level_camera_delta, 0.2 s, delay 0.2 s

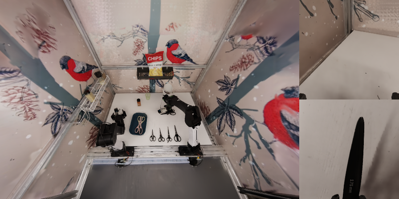R 194 821 482, 1 100 -1, -26 2 96, 18. L -343 777 470, -44 20 88, 90 3 44, 86. Camera 894, 0 77 64, 100 1 0

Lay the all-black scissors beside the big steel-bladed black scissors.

R545504447499551500482 L500500500
